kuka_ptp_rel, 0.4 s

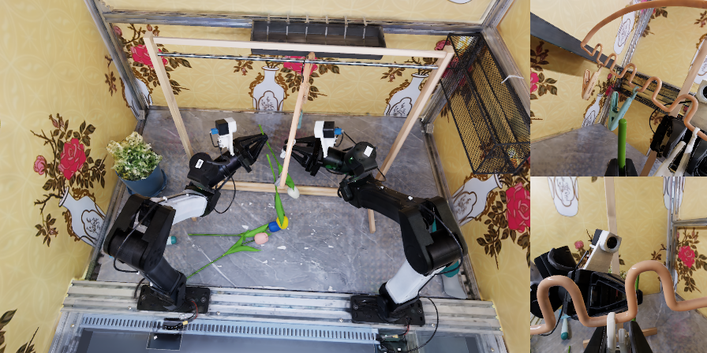R joints 24 97 53 63 -54 19, 341 -3 315, 19 97 18, 98 -19 -6, 18. L joints -21 90 39 69 31 -34, 370 69 306, 57 -78 26, -80 -45 40, 4. Camera -175 40 981, 53 2 -85, 5 -100 1

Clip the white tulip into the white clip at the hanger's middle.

R: PTP_REL {A1 -0.14, A2 -0.14, A3 -0.07, A4 -0.01, A5 -0.13, A6 0.07}
R: GRIP(0.0)
L: PTP_REL {A1 0.07, A2 0.08, A3 0.02, A4 0.18, A5 0.38, A6 0.01}
L: GRIP(0.0)
